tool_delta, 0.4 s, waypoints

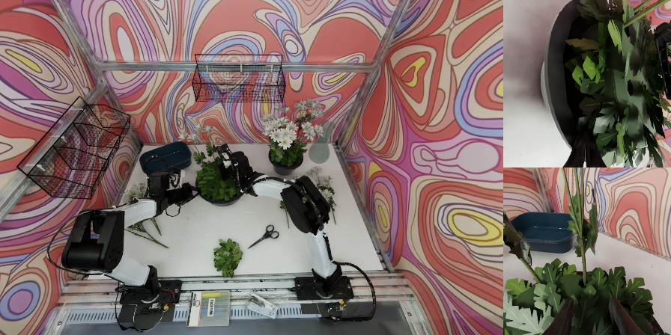R -128 709 617, -60 35 72, 77 3 63, 31. L -222 767 504, 63 54 56, 67 -74 -4, 4. Camera 857, 1 77 64, 100 -1 0

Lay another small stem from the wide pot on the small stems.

R515495502500506500499 L483484502508494493499
